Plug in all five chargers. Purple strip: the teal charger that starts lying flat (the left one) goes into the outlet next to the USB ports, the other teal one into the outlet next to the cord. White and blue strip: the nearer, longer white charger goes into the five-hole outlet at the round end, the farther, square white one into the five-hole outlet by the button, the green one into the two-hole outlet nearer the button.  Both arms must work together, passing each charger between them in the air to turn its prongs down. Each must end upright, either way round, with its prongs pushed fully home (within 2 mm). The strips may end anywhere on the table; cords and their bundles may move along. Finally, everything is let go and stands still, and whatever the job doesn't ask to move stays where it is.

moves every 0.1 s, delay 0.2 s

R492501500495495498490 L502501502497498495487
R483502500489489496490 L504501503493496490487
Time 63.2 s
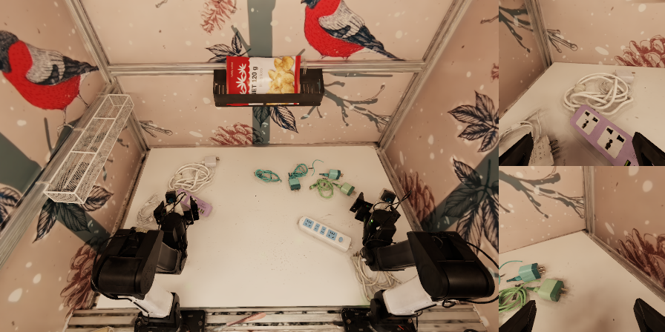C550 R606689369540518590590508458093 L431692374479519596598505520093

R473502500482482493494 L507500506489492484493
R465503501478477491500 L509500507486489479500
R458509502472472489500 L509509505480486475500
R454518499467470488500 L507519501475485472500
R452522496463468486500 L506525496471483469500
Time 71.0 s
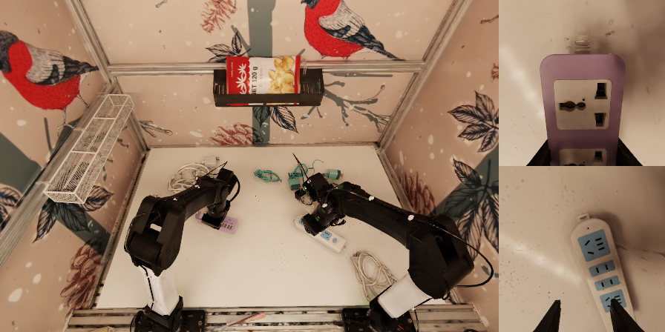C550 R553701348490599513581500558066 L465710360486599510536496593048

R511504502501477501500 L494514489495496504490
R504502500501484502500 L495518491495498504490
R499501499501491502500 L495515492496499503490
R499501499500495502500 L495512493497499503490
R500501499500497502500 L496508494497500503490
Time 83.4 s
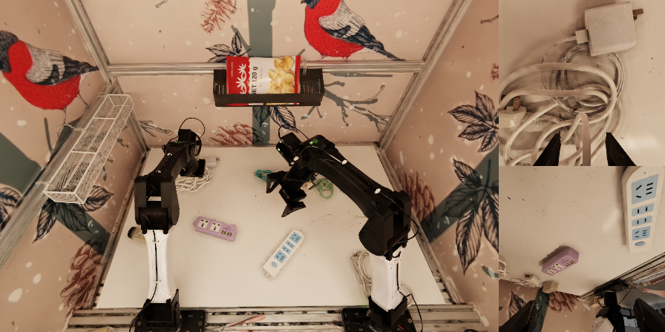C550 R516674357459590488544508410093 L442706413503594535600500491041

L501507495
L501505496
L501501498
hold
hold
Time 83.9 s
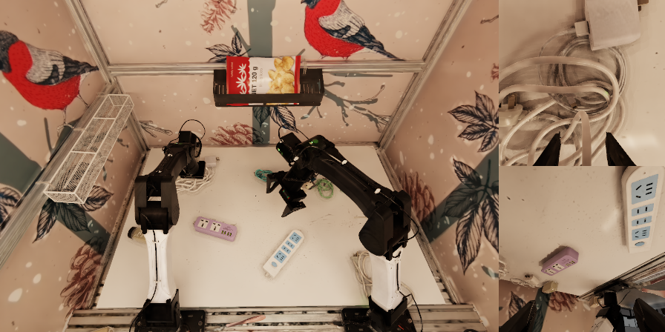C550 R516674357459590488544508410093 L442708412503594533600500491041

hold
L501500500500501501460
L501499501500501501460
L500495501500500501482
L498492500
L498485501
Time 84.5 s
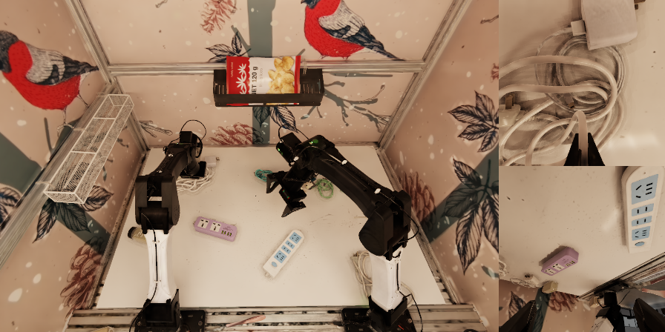C550 R516674357459590488544508410093 L443708412503594533599500490004

L498479501
L498467502
L498459503
L482460503
L467465503
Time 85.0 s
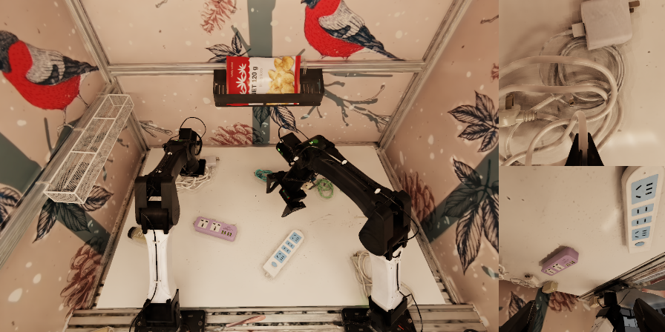C550 R516674357459590488544508410093 L442702412503595532599501490003

L452481506
L440495508
L442511512
L451518514
L472523511499503498498
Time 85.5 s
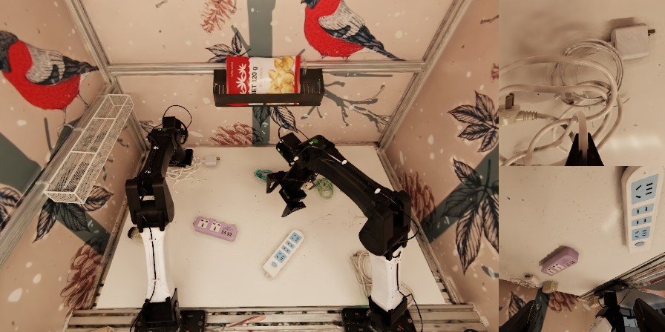C550 R516674357459590488544508410093 L428695416500594534600503492003

L487525507501504498498
L499520504502504498498
L502515507504503498498
L500500510506501498498
L500499510505501498498
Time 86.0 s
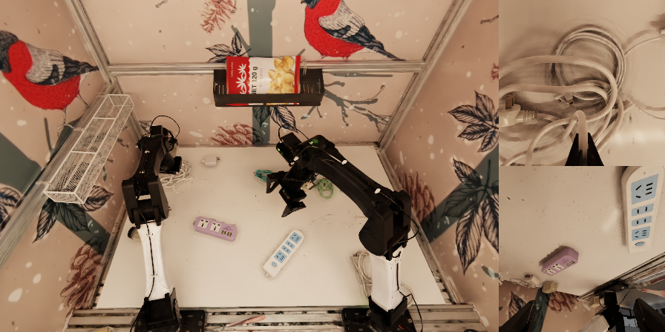C550 R516674357459590488544508410093 L417708417500596528600502491003

L500499510505500498498
L501499510505500498498
L501499510505500499498
L501499510505500498498
L501499510505500498498
L501499510505500498498
L501499510505500498533
L501499510505500498533
L501498509504500498523
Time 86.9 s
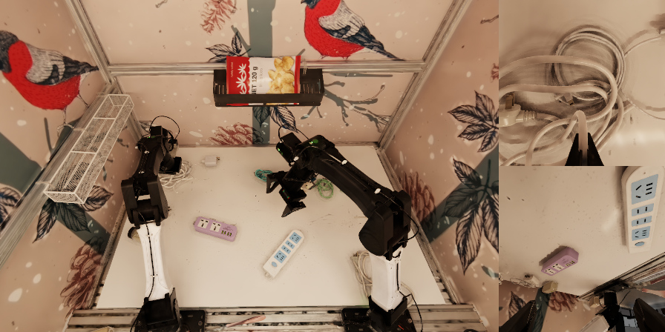C550 R516674357459590488544508410093 L417708417501596530600502490012

L501498504
hold
hold
L500486496501500500500
L499472493
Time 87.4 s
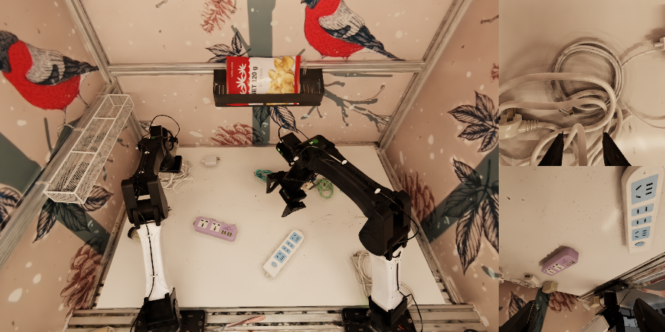C550 R516674357459590488544508410093 L417708420502594534599501490035

L516461493504499498500
L533449494507497496500
L554447499510495494540
L573452505512494492540
L574474516513491494526
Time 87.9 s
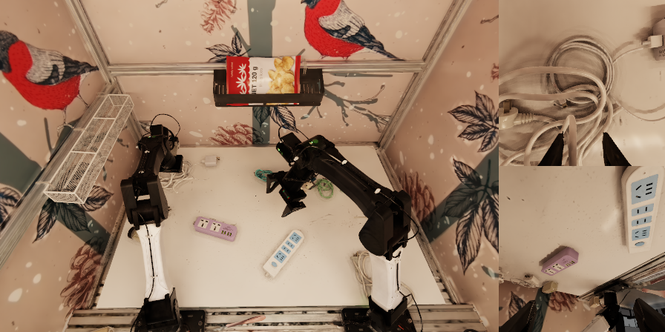C550 R516674357459590488544508410093 L423702418504594535600499492053

L566495523513488496505
L542511529513485501500
L523518533514483505500
L509523533512483507500
L502528529510484507500
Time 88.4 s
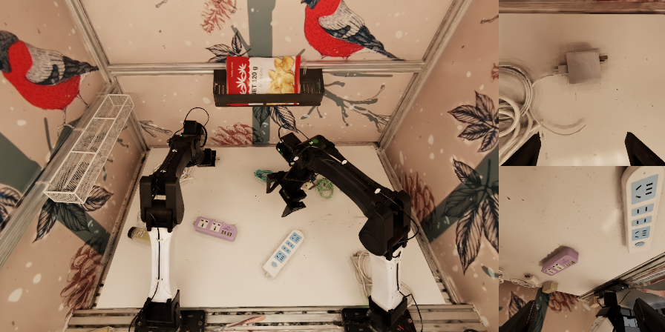C550 R516674357459590488544508410093 L453699424507587548600494496079

L496520518506487506500
L492505512506491505500
L494494508505494504500
L495493506504496503500
L495494503503496503500
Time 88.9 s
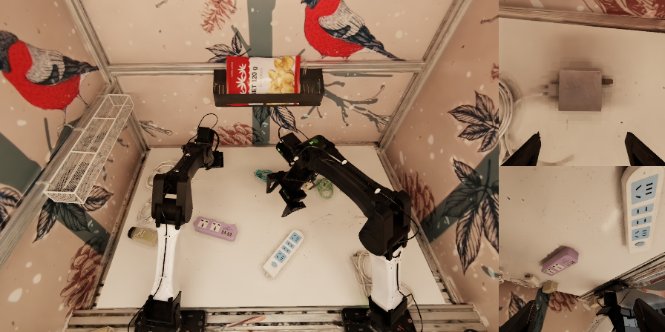C550 R516674357459590488544508410093 L454708430498585553600498507079

L496495503502497503500
L497495502502498502500
L498496501
L499496501
L500497500
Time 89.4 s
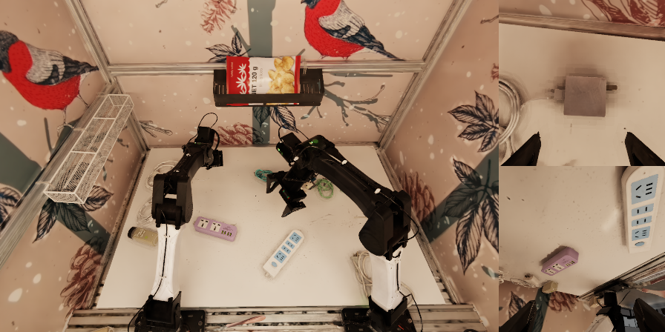C550 R516674357459590488544508410093 L453707431494583555599500510079

L500498500
L501498500
L501498500
L501498500
L500498500
hold
L501498500
L501498500
L500498500
L501498500
L501498500
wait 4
L502507503500504501500
L504515506500507502500
L504522511500507502500
L503531516500506501500
L501536517499505501500
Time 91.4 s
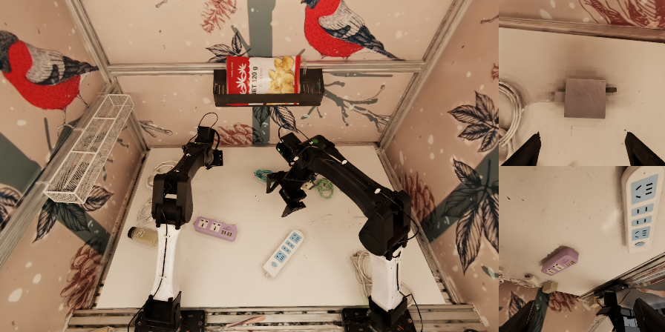C550 R516674357459590488544508410093 L453707432495583556600501509079

L500539514498503501500
L498532508497502501500
L498522505
L498515504
L497514502
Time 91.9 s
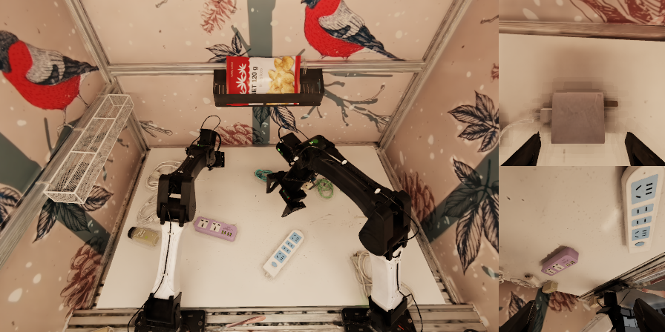C550 R516674357459590488544508410093 L454714437496582556600501505079

L497516501
L497518500
L498517500
L499513500
L500505501
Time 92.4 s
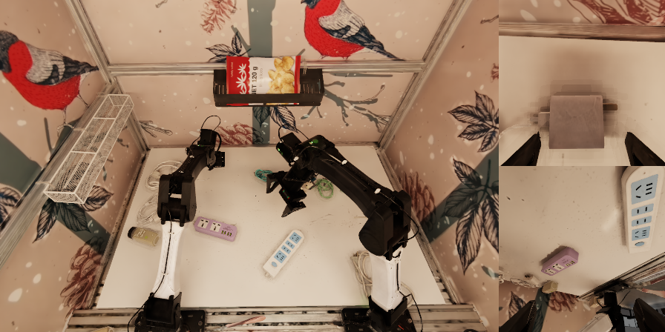C550 R516674357459590488544508410093 L454715437497583556600502504079

L499498502
L499495502
L499497501
L499498500
L499498500
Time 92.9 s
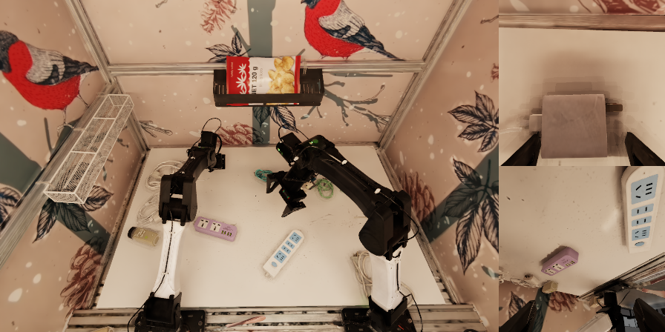C550 R516674357459590488544508410093 L455718437497583555600502503079

L499498500
L499498500
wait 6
L499499500500500500460
L500499500500500500460
L500498500500500500460
L500499500500500500460
L500499500500500500460
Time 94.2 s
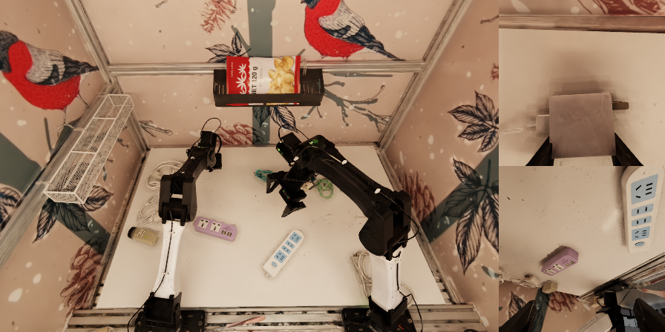C550 R516674357459590488544508410093 L454718437497583555600502503049

L500499500500500500460
L500485498
L500471496
L505459491503505505490
L511448489506510510490
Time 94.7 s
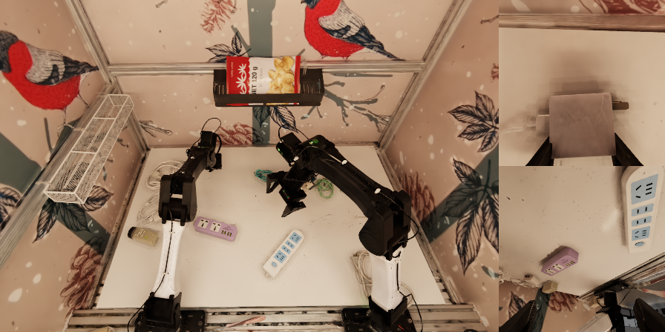C550 R516674357459590488544508410093 L454718436497584554600502503049

L520459484511519519490
L528476484514526527490
L537498482517533533490
L540508486519536536490
L538504486522536538490
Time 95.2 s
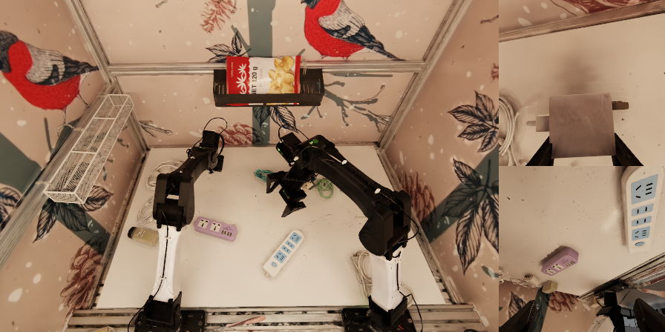C550 R516674357459590488544508410093 L460712427493581559596522481049

L536490488526535538490
L537484469524530536490
L539478452522525534490
L538473439520521532490
L537468436521518531490
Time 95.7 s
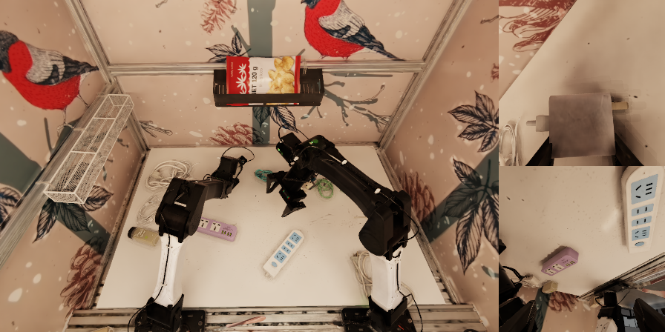C550 R516674357459590488544508410093 L471714417492562578567561458049

L533462437523515529490
L530457439525513527490
L529451440527511525490
L529445441529511523490
L528443442529510521490
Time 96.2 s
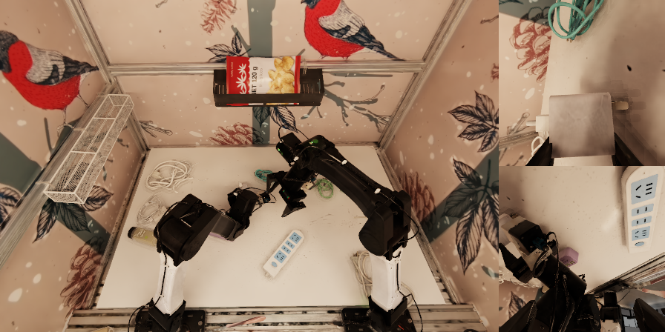C550 R516674357459590488544508410093 L486710388498545589523587457049

L526445441528509520490
L521449447525507517490
L517453451523505515490
L510459460519503511490
L506464466517501508490
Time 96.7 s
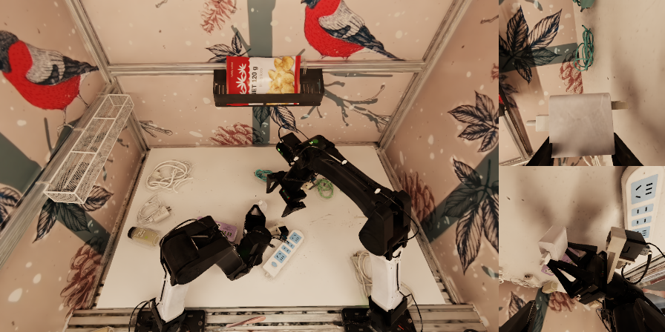C550 R516674357459590488544508410093 L502697362511518598483597484049

L499473479512499504490
L495481489508497500490
L492489495504497499490
L492494497502497498490
L494496496502498498490
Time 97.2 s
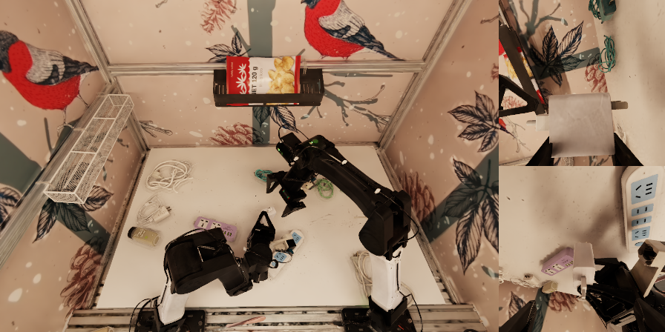C550 R516674357459590488544508410093 L505688355513506599475597497049

L494496496502499497490
L496496497501499497490
L498498497
L500498498
L501498499
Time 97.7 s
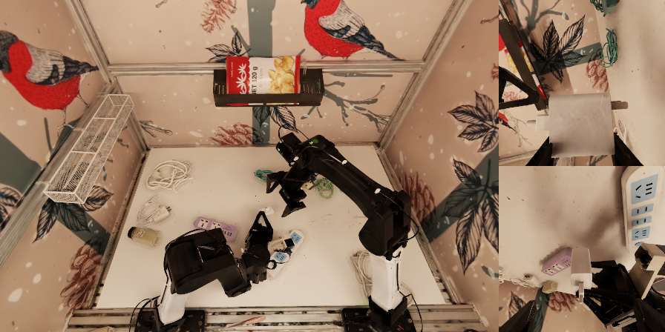C550 R516674357459590488544508410093 L503688354511505599475597498049

hold
hold
hold
hold
hold
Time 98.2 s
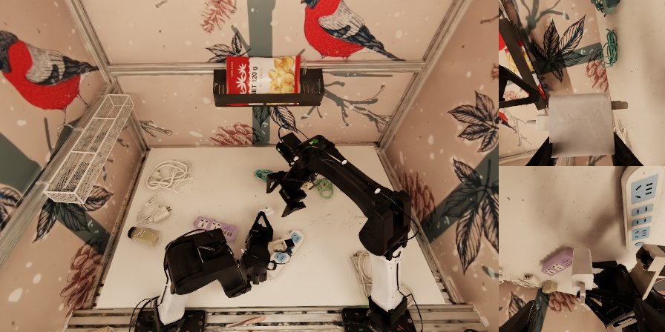C550 R516674357459590488544508410093 L503687354511504599476597498049

hold
hold
hold
R497509500499501501470
R493517500499501502470
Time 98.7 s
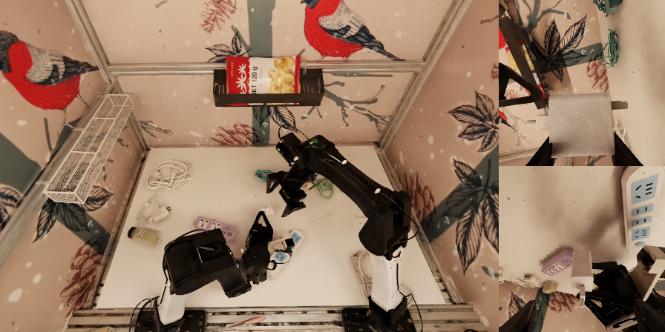C550 R516674357459590488544508410093 L503687354511504599477597498049

R489524499499501502484
R484524500501501503500
R482519502503501504500
R481516500503500504500
R483507501503500504500
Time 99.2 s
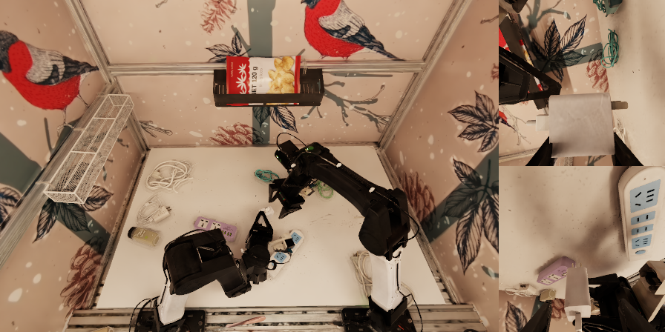C550 R516684356460591485542504409063 L503687354511504599477597498049

R487501502503500504500
R490498502502500503500
R493498500
R493498499
R494498499
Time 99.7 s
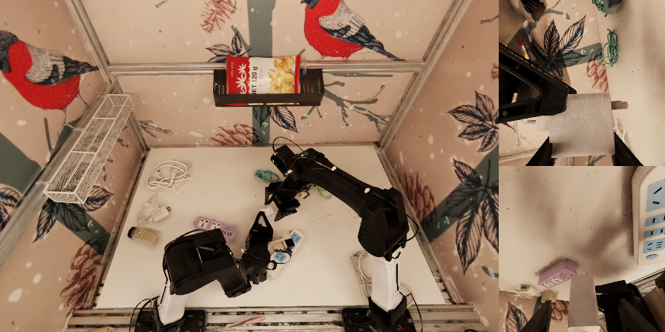C550 R513686357459590487541506409063 L503687354511505599477597498049

R494498499
R495498499
R497499499
R498499500
hold
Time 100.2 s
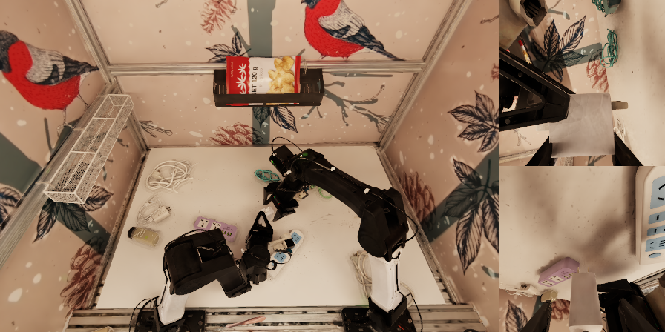C550 R512686357458590488542507409063 L503687354511505599477597498049

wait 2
R497501499
R495503498500499501500
R495503498
R497503498
R499503499
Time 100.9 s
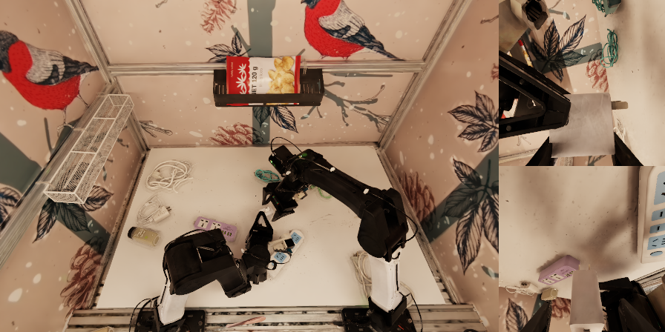C550 R510685356457589488542508410063 L503687354511505599477597498049

R501504499
R501504499499500499460
R501504499499500499460
R501504498499500499460
R501504500500500499473
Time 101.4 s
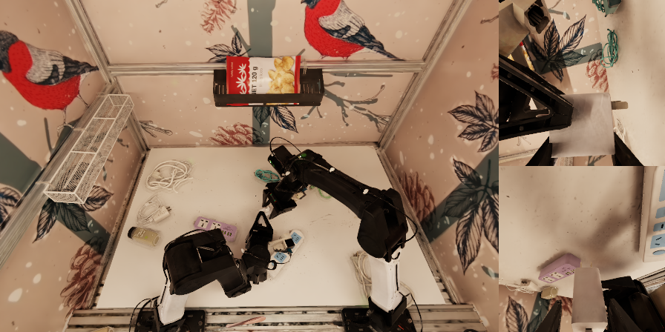C550 R510685356456589487543508410028 L503687354511504599477597498049

R501503500500500499474
R501503500500500499474
R501503500 L500499500501501500519
R501503500 L500499500501501500519
R501503500 L500499500501501500518
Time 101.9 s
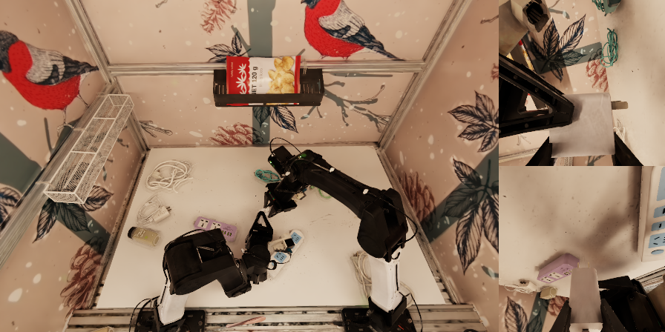C550 R510685356456589487543508410027 L503687354511505599477597498050

hold
R499498502 L499503500
R499498501 L499503500
R499498502 L497502483
R499498502 L496502466
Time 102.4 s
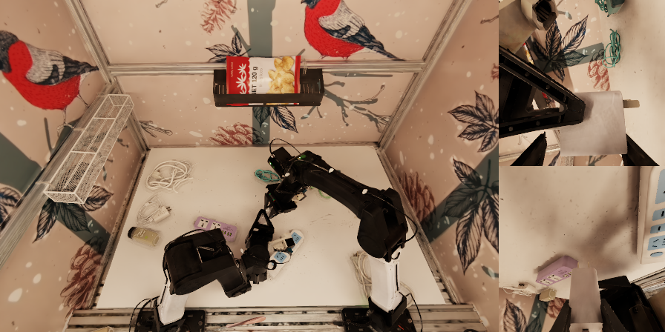C550 R510687356457589487543507410027 L504686354511503599477597499067

R499498502 L488500457497498500500
R499497501 L479495460496493499500
R499496501 L467493479494488498500
R500497500 L462499493492485501500
R500497500 L458507504489485504500
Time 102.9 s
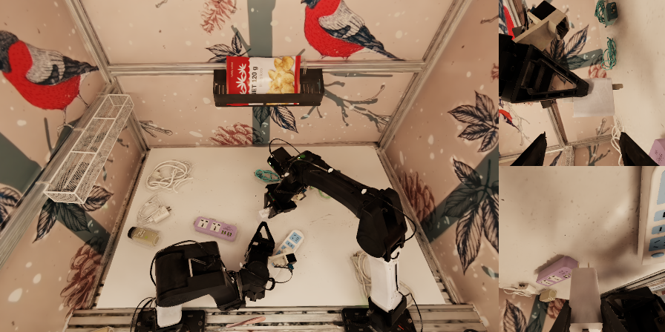C550 R510687356457589487543507410027 L503684341516504599480598499067

L457511508487485506500
L453510512486484507526
L452508512485484507526
L445506514482483506514
L438505515479482505500
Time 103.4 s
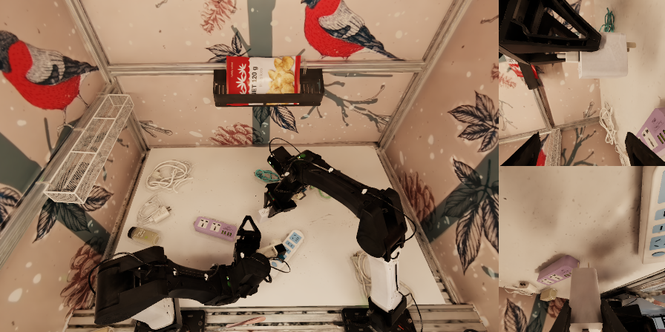C550 R510686356457589487543508410027 L491679343501515599487598485086

L428502517475480504500
L421501516471479504500
L417500515468478503500
L417500513466479502500
R502499494502490500490 L441504514468481490500
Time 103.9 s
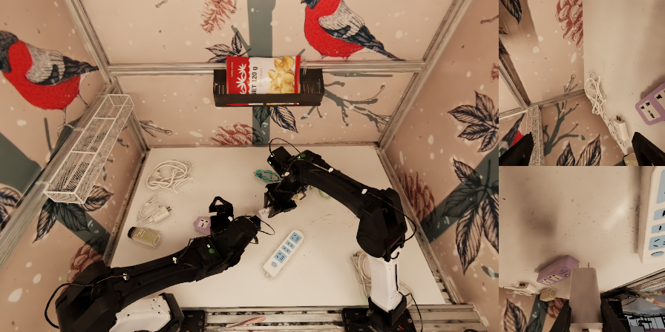C550 R510686356457589487543507410027 L463673356473539588500591459092

R504499489504481499490 L465507514470483479500
R507499480507465498490 L502514514475484465500
R510500473509452497490 L525518510479483456500
R514502467510442495490 L537518506481479451500
R517504464511437494490 L539515504481474449500
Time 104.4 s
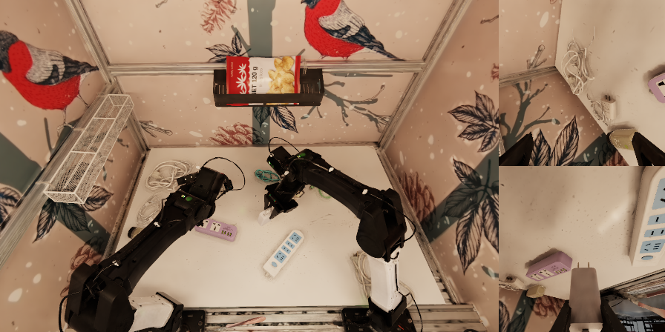C550 R510684352461590483563512423027 L450669368471569566537572441092

R521505463511433493490 L538512503479469449500
R522504463511432493490 L538510501477467449500
R523502466512431493490 L537507499473465451500
R523500467512431494490 L536505498470464452500
R524498468512432494490 L535501497467463454500
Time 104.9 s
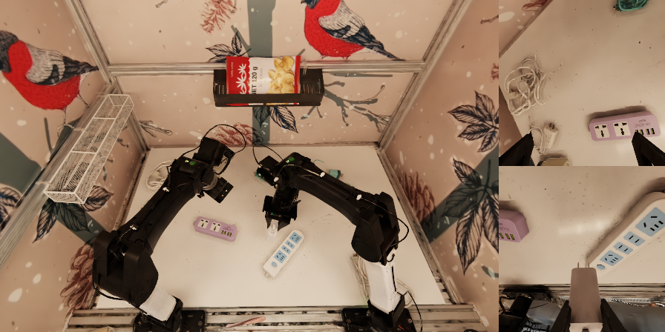C550 R513685338484595474599514491027 L467669375505587548586521453092

R526496468512433494490 L534500495464463456500
R524504475509444493490 L532498493460464458500
R522515482505454492490 L530496493458465460500
R518527493501471491490 L525495492458468464500
R513533500498483491490 L521495490459472468500
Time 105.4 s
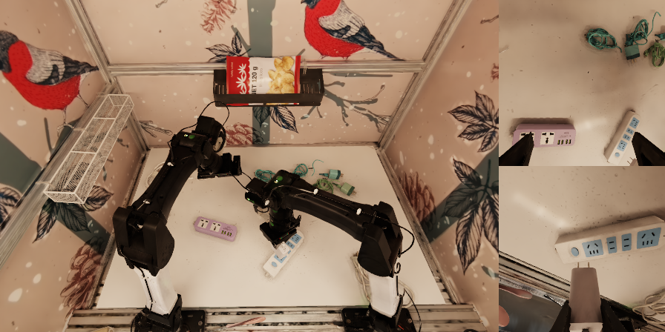C550 R518686325506598481582507557027 L480664381535588531594466491092

R507525503499491494490 L516496489463477474500
R505519502499494495490 L513497489467481479500
R507512500499496496490 L508501488474487487500
R507507500500497497490 L504505488480492493500
R507507499499497496490 L501508488485496497500
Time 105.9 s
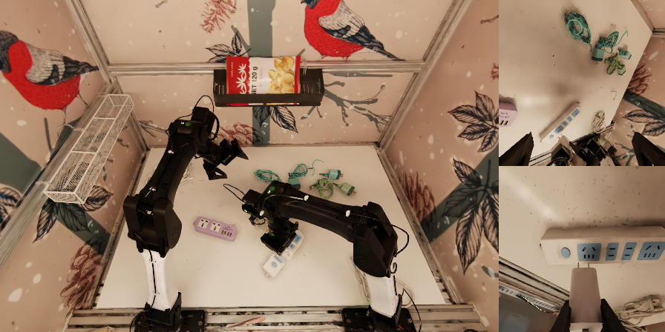C550 R520694325515597482570503571027 L488659383560578515571439535092

R507507499499498496490 L499509490488497499500
R506505499499498497490 L498510491490498500500
R505504498499499497490 L497510492490498500500
R504502499 L497509493492499501500
R502501499 L497507495494499501500
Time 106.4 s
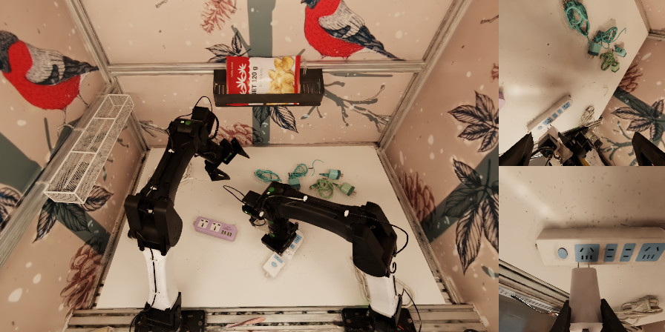C550 R521695325517597482569502572027 L489658381562577512568439541092

L498503496497500501500
L499499498
hold
hold
hold
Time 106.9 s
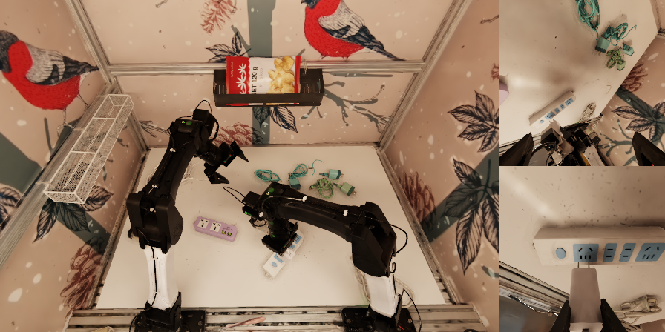C550 R522695325518597482569501573027 L488660380561579507568443546092

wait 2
R503502499500500501490
R505504499
R504505500
R498501504502501505490
R494497506503501506490
